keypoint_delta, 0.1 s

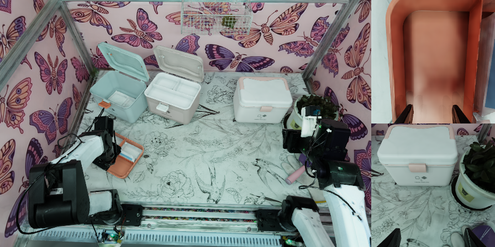R 363 630 391, 3 57 82, 100 0 -3, 70. L -317 811 373, -23 96 16, 47 -4 88, 40. Camera 842, -1 83 56, 100 1 0

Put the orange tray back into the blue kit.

R500500500496500500505500500 L499501501500500495504500504
